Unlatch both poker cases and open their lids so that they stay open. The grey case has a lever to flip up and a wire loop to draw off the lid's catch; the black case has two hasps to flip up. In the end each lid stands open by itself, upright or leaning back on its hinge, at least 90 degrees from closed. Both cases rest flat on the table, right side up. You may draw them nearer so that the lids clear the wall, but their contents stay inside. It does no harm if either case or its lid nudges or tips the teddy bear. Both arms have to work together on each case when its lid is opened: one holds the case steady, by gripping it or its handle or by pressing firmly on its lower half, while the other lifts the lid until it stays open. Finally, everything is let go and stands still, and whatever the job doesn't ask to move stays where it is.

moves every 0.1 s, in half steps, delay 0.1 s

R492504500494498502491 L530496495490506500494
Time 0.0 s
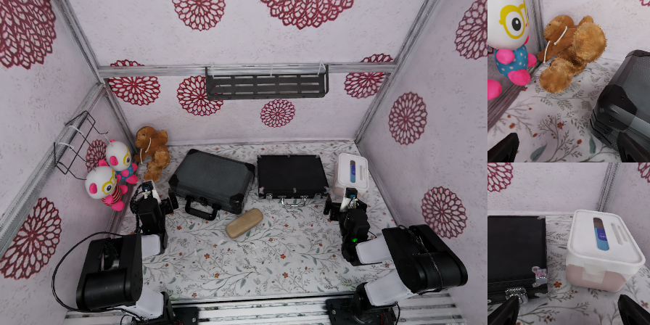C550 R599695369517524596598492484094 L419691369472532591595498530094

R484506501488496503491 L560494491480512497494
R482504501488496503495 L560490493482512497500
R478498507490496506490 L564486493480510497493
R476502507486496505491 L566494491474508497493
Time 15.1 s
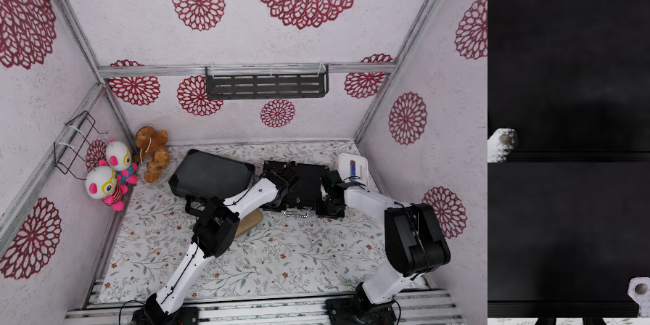C550 R582713358502598520599501489025 L531713366503597523599499489025

R502502498498500498514 L496502498
R502502498498500498512 L496502498
R502500504500500498507 L496502498
R497496526510498500500 L496502498
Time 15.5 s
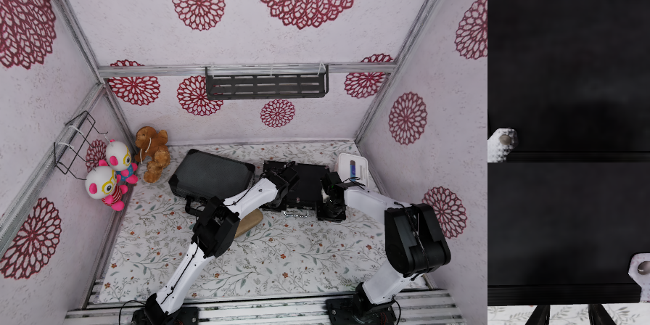C550 R583714354504599514599498489037 L531713366503597523599499489025

R494494534514498503500 L496502498
R492494534514498503500 L496502498
R495470514516494501500 L496502498
R496446490518488499500 L496502498
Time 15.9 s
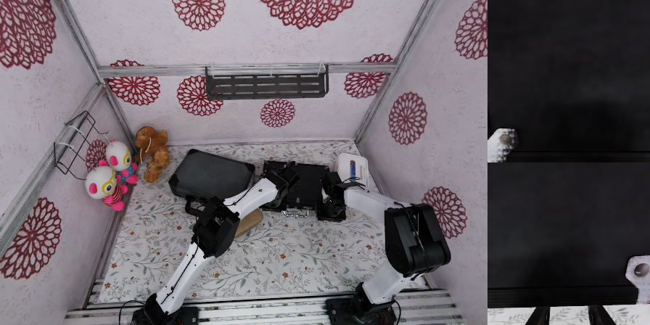C550 R583713355504599516599498489037 L531713366503597523599499489025

R499448482514490499500 L496502498
R507452478518480495500 L496502498
R515468477521472489500 L498502498
R521476473525464485500 L496502498
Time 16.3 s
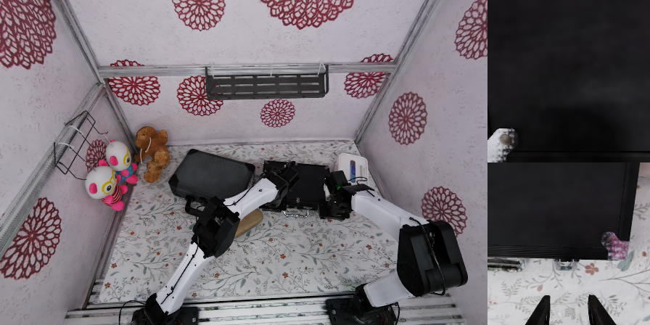C550 R584705352503596527600498496037 L531713366503597523599499489025

R523468485533458483500 L498502498
R522468501537456484500 L498502498
R522470507537456484500 L498502498
R523476513539456484505 L498502498
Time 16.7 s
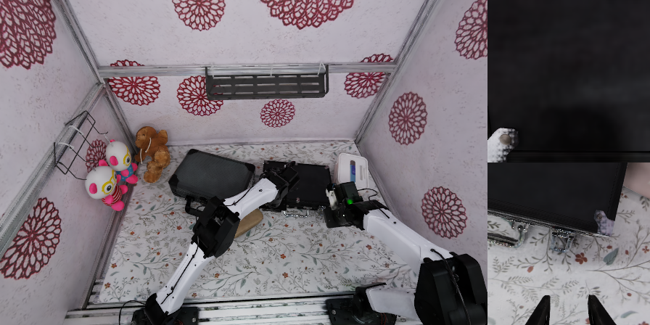C550 R586701348503591541599492512037 L531713366503597523599499489025

R521480517539456484505
R517482523541454484500
R513482529541452486500 L498502500
R511484533543450486500 L498504500
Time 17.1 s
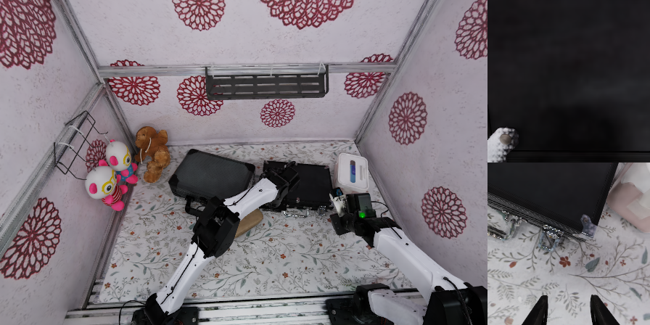C550 R592700348502583555594480527041 L531713366503597523599500489025

R508482534545448486500 L498504500
R506484538545446486500 L498504500
R504480540547446486500 L498504500
R504480544549444486500
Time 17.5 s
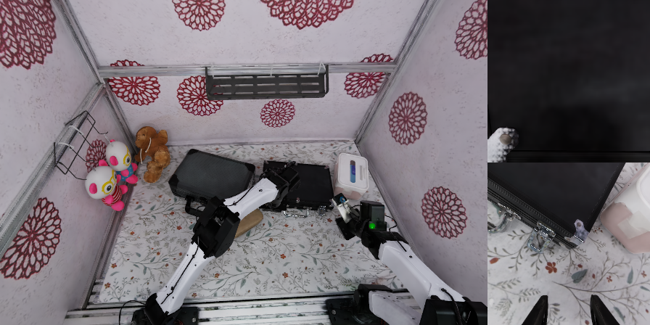C550 R596701350495574567586469540041 L531713366503597523599500489025

R502482542551444486500
R500484542551444486500
R498482542551442484500
R498476544555442485505 L498494500
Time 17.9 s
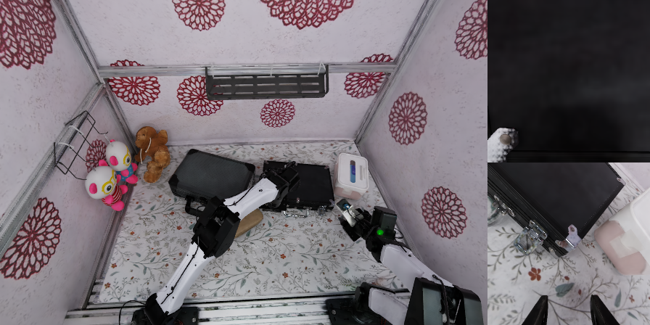C550 R601704354483561577574456551041 L531713366503597523599500489025

R498474542555442483505 L498484500498502500500
R494472538557442483500 L498476500
R492470536557442483500 L498468502496500500500
R492468534557442483500 L498462504
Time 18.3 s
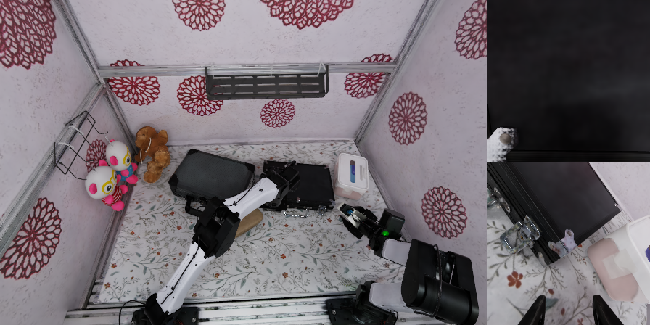C550 R603706359470550581562445556046 L531712366502598522599500489025

R494464534557444481500 L498456504496502500500
R496456538559444481500 L498450508
R494458534559446481500 L497446512
R493464528557446483500 L497452512
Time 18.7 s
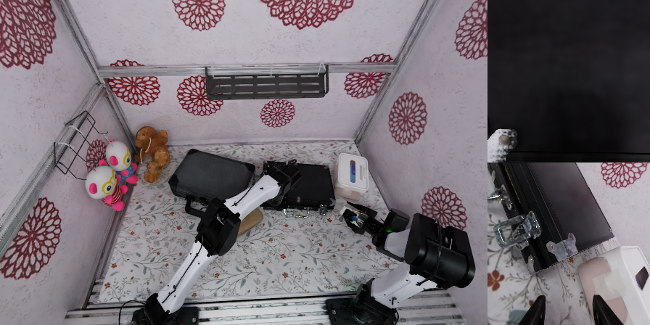C550 R605705365453534582543428554046 L531710365501599517599501490025

R489470522553448482500 L497458512506502498500
R489472518549450484500 L497466512506502498500
R487474513545454486500 L497466512506502498500
R488480507537460490500 L497468514506502496500
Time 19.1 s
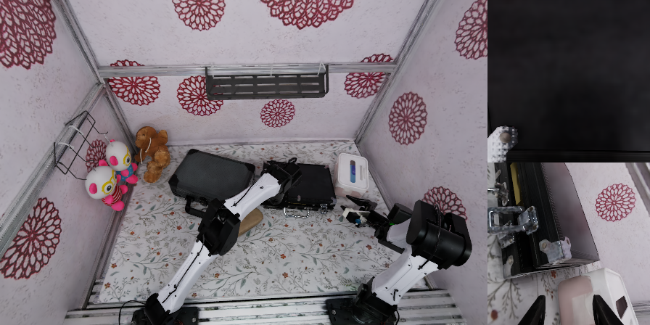C550 R605702370439521576526414544046 L531708365501599516599501490025

R486486501530464493500 L497468514506504496500
R486490501528466495500 L497470514506504496500
R486492501526466495500 L497472512506504496500
R486496497518472499500 L497474512506504496500
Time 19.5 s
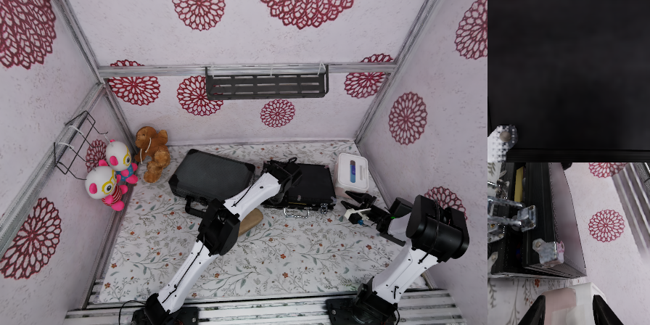C550 R604700373430515570514407534046 L531708365501599516599501490025

R488498491512480503500 L500476510506504496500
R489504485504486506500 L502476508506504498500
R491506488502488506500 L502478508506502498500
R493506488500490506500 L502480508506502498500
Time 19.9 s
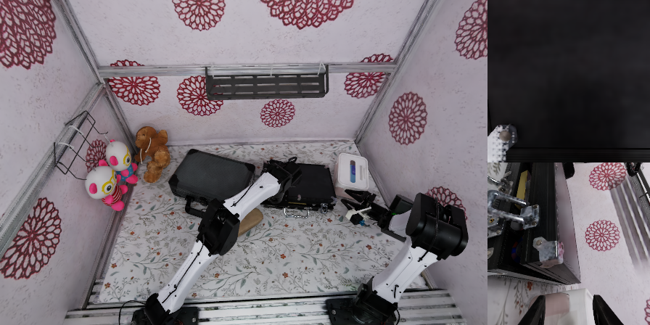C550 R604699373426513566511405530046 L531707365501599516599501489025

R494504490500492506500 L502484508506500498500
R496502492500494506500 L502488506
R496502496500496504500 L500496506
L500500504
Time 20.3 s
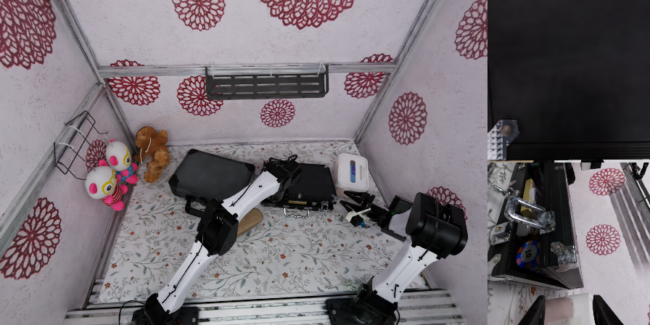C550 R602700372424511564512406531046 L531705366502598518599500487025

L500504504
L500504504
L500504504
L500504504
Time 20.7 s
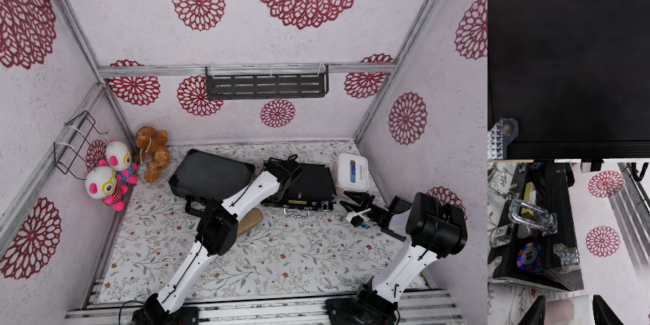C550 R602699372423511563512406531046 L531704366502598518599500487025

R488500501508500492500 L500504504
R476502501517498487500 L500504504
R468502501519498483500 L500504504
R464502500517500485500 L500504504
R472500503513502487500 L500502504
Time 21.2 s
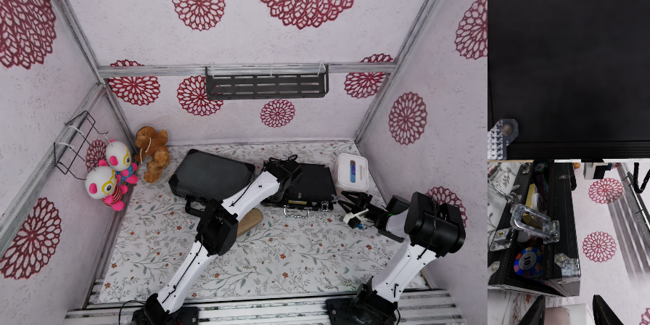C550 R598699372422510561505403522046 L531705366502598518599500487025

R486500503508504490500 L500502504
R490500506504506494500 L502502504
R488500503500506496500 L500502504
R482500503498506498500
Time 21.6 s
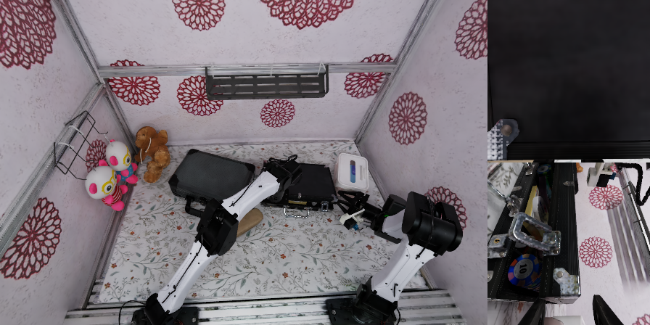C550 R596698372422509562502402517046 L531705366502598518599500487025

R480500505496506500500
R486498503498506500500
R492498504498508500500
R498498504498506498500
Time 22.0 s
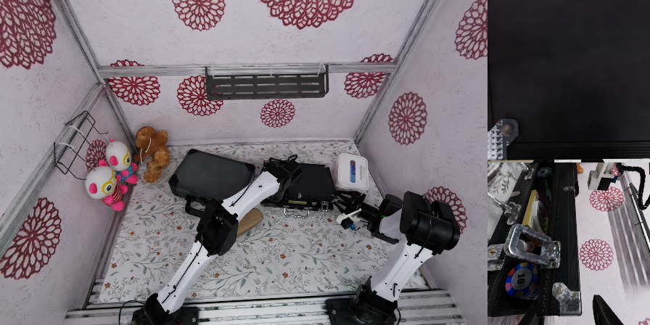C550 R594698372422510561502402518046 L531705366502598518599500487025

R498500504
hold
R498498504
hold
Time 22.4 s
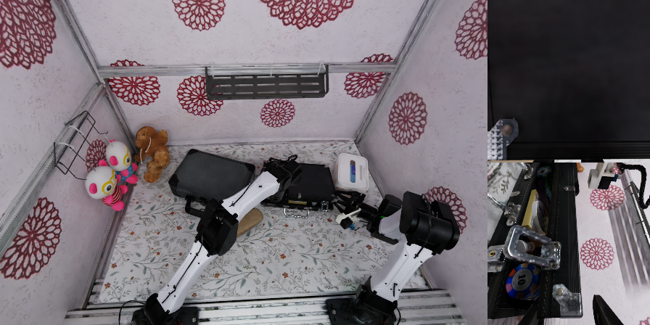C550 R593698372422510562502402519046 L531705366502598518599500487025

hold
R500496498
R500496498
R500496498
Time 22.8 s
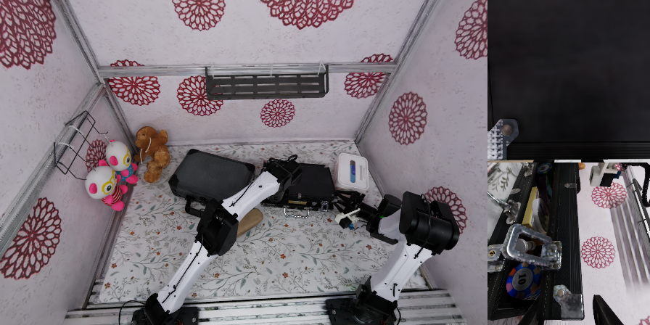C550 R593698373423511563501402519046 L531705366502598518599500488025

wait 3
R496496500
R494494500
R494494500 L502500502500500500514
R494494500 L502500502500500500511
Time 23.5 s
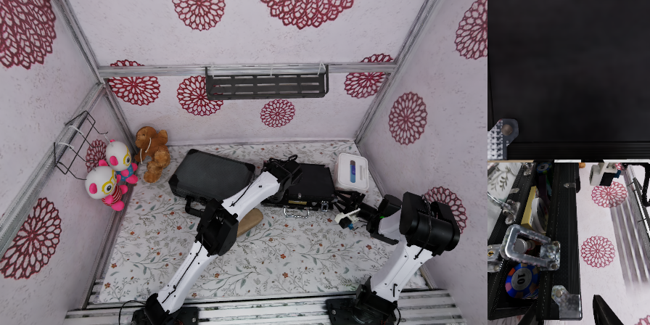C550 R593698373424512564501402519046 L531705366502598519599501488028

R494496500 L502500502500500498508
R494496500 L508502494496502494500
R496496500 L508502494496502494500
R498494500 L508502494494502494500
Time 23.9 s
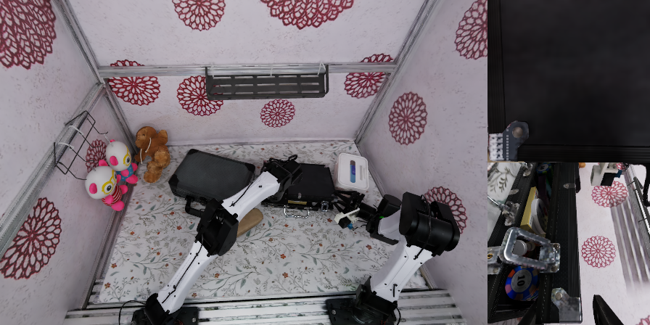C550 R593698373424512564501402520046 L530705367500598521599503488035

R498496500 L509484472496510496500
R498496500 L508466450498518498500
R498496500 L513466445500532500500
R498496500 L514470447504544502500
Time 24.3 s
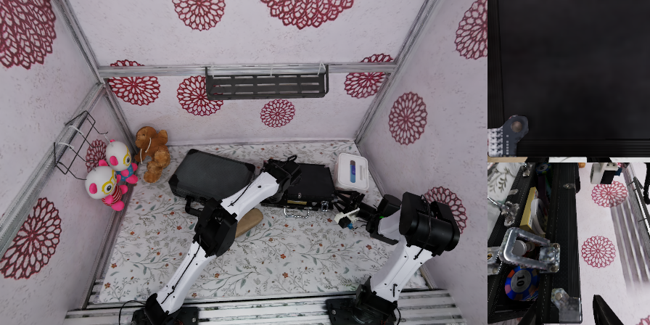C550 R593698373424512564501402520046 L530704365501598521599502486035

L524488459506554504496
L532502467508558504500
L539508476510562502495
L539506478510562500500
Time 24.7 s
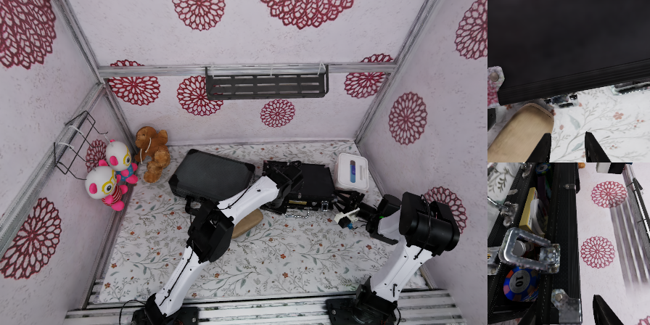C550 R593698373424511564501402519046 L530703358502598521592506462033

L543500482512564501495
L547496484514564499500
L549498484514564499506
L547500484512564499500
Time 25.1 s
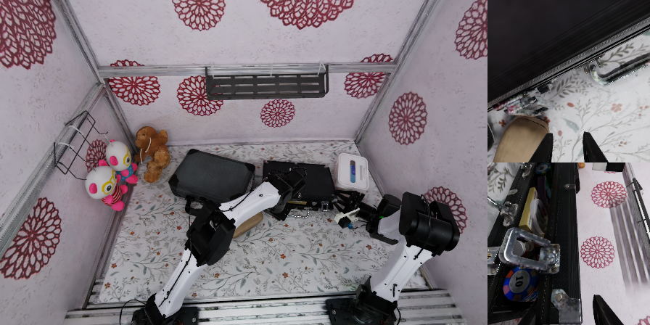C550 R593698373424511564501402519046 L533706356505597523579510439030

L549498490512564499500
L548498492512564499500
L549496490510564498506
L549500488508566500500
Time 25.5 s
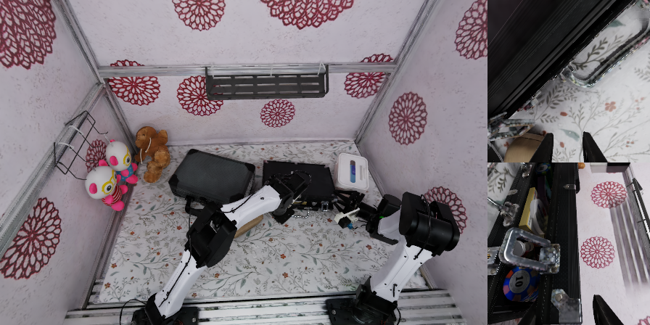C550 R593698373424511563501402519046 L536707357509596526560516422029

L551500488508566500500
L551504488508566500500
L552506490508566498500
L552508490506566500500
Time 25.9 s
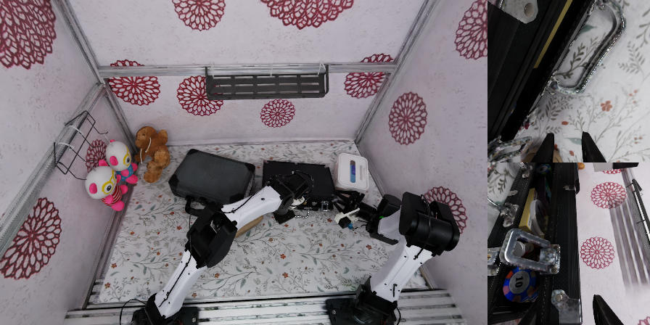C550 R592698373423511563501402519046 L539706358514595527537521409028

L547510488504552498500
L547512490502548498500
L547518490502548500500
L545518490502546498500
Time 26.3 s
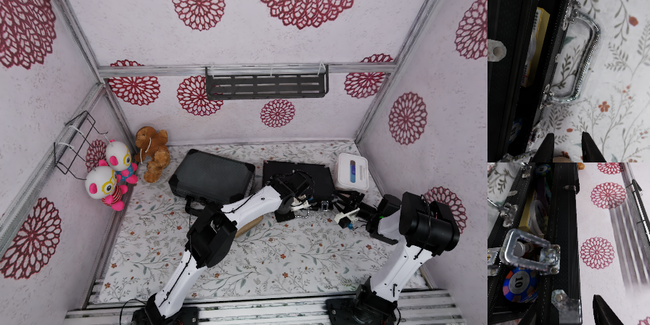C550 R592698373423511563501402519046 L542705358518595527517524404028

L545522490500548500500
L545524490500550500500
L545524490500546500500
L535524486498534500500
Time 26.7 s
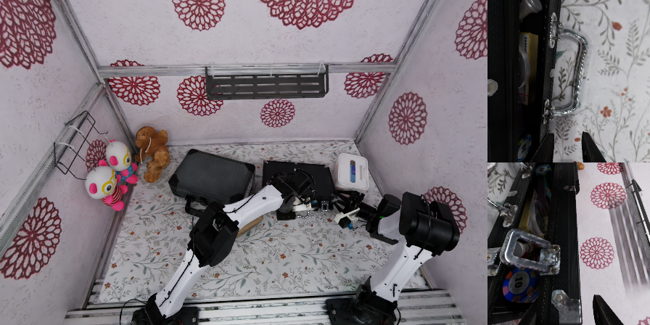C550 R592698373423511563501402519046 L545705359521594526498527404028

L529522483496524498500
L527518485496516496500
L527518483494514496500
L527518483494512496500
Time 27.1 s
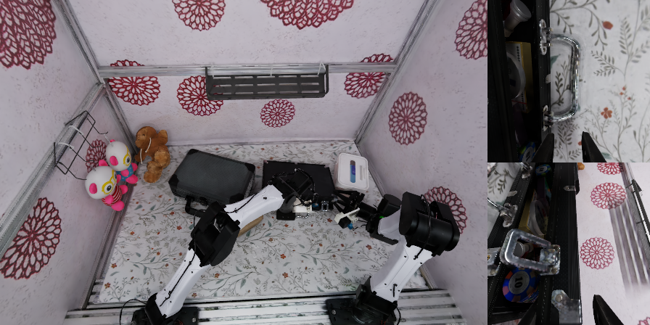C550 R592698373423511563501402519046 L546706359521594525492528404028

L527518483494510496500
L523516489496508496500
L518510491496506496500
L514502495
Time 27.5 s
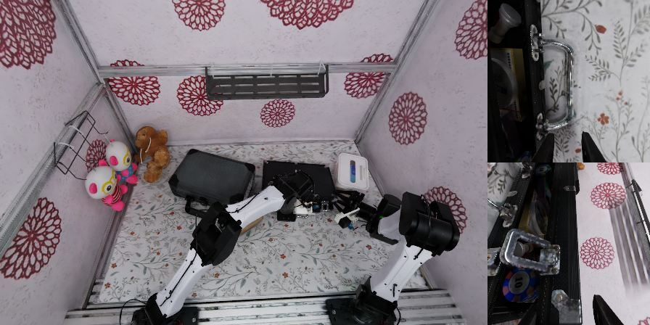C550 R592698373423511563501402519046 L547708358523595523490525404028

L508498498
hold
hold
hold
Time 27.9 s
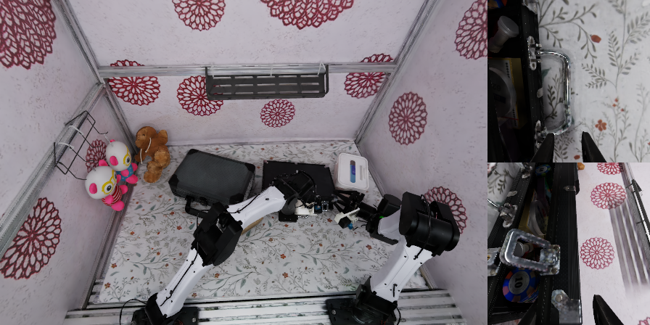C550 R592698373423511563501402519046 L549708358525594522489525404028

hold
L500506500500500502506
L502512502
L506516502
L508520502
L508518502502498500500
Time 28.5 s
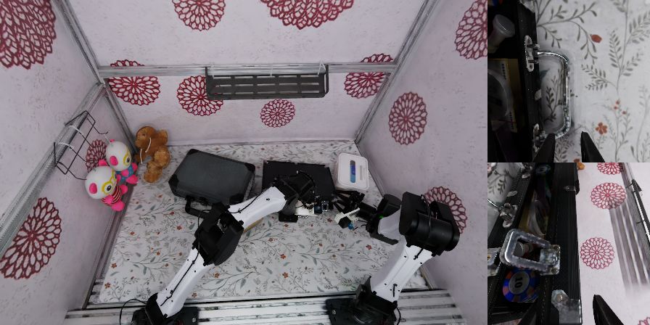C550 R592698373423511563501402519046 L550710358524595521488524404027

L508514504
L508512506
L504518506
L504522506
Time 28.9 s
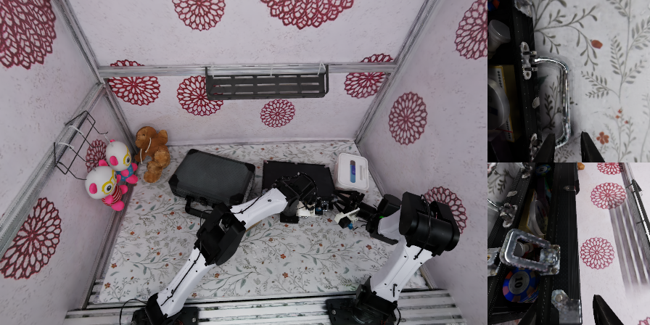C550 R592698373423511563501402519046 L551712358525594522488525404027

L504520506
L506518508
L506514508
L506512508
